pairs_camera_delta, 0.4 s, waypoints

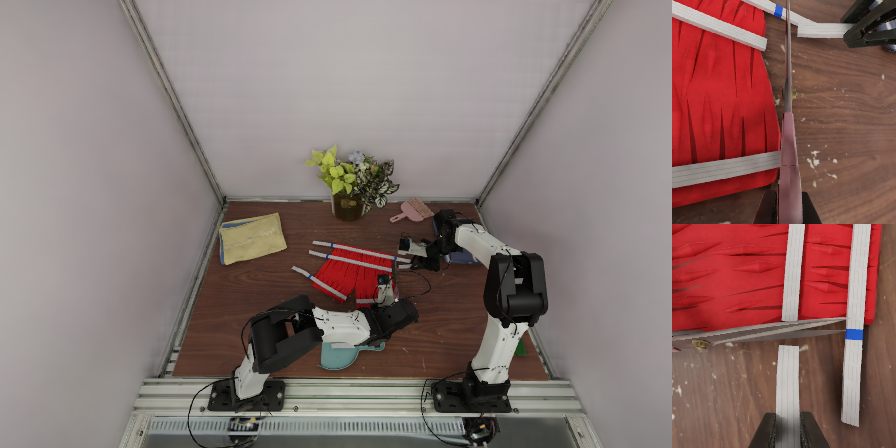R 271 143 946, -45 52 72, 17 -75 64, 12. L 187 252 869, 38 -12 92, 90 -16 -40, 9. Camera 895, 0 -63 -78

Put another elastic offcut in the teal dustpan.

R: position x=+0 y=+0 z=+0 rotation rx=+0.0 ry=+0.0 rz=-0.1 grip=-5 | L: position x=-13 y=-30 z=-32 rotation rx=-5.6 ry=+1.3 rz=+2.6 grip=-9
